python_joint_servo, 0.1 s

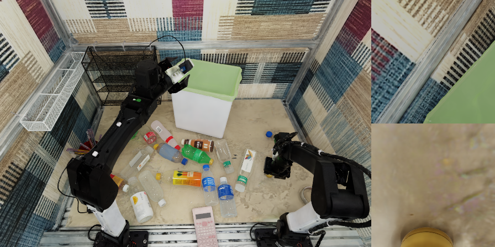R joints -6 88 47 -43 0 15, 254 -330 23, 6 0 -100, -36 -93 -2, 41. L joints -23 99 101 -5 11 46, 491 65 436, 83 -56 -6, -43 -56 -71, 73. Camera -119 49 868, 63 0 -78, -2 -100 -2
right.servo_j([-0.101, 1.541, 0.814, -0.754, -0.009, 0.256])
right.gripper.move(0.041)
left.servo_j([-0.394, 1.724, 1.767, -0.092, 0.196, 0.809])
left.gripper.move(0.073)

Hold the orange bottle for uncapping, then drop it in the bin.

right.servo_j([-0.099, 1.447, 0.903, -0.898, -0.012, 0.271])
right.gripper.move(0.042)
left.servo_j([-0.391, 1.599, 1.735, -0.382, 0.207, 0.873])
left.gripper.move(0.072)
